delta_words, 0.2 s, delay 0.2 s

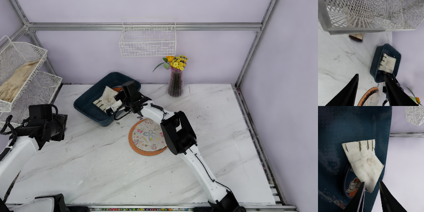R -227 739 671, -66 50 56, -38 -87 31, 29. L -425 663 456, -16 73 67, 17 -65 74, 55. Camera 824, 0 76 64, 100 0 0

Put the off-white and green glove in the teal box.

R right 1 up 13 near 2 tipaway 0 open 1 L right 0 tipaway 0
